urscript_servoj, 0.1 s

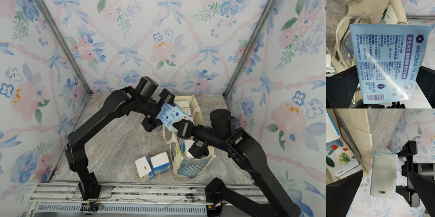R joints 39 51 78 -55 -9 -136, 183 -125 378, 58 66 -48, -26 70 66, 86. L joints -51 103 125 -65 13 -92, 253 -72 366, 27 -69 -67, 46 -52 72, 80. Camera -126 -51 867, 63 1 -77, 3 -100 1
servoj([0.6838, 0.8952, 1.3560, -0.9661, -0.1516, -2.3662]) # right
rq_move(0) # right
servoj([-0.8974, 1.7919, 2.1783, -1.1395, 0.2233, -1.6042]) # left
rq_move(19) # left

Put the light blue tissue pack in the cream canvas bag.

servoj([0.6577, 0.9026, 1.3265, -0.9343, -0.1753, -2.3818]) # right
rq_move(139) # left
